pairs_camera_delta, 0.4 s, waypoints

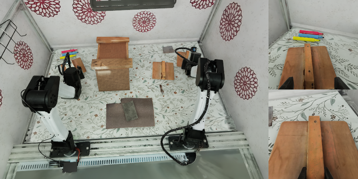R 374 -192 1096, 15 -42 90, 99 14 -10, 19. L -380 -128 988, -35 -61 71, 93 -33 17, 55. Camera 861, -2 -53 -85

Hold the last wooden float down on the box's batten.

R: position x=-31 y=-34 z=-77 rotation rx=+1.4 ry=-3.2 rz=-5.3 grip=-19 | L: position x=+25 y=-19 z=-47 rotation rx=-1.8 ry=+11.9 rz=+19.2 grip=+1
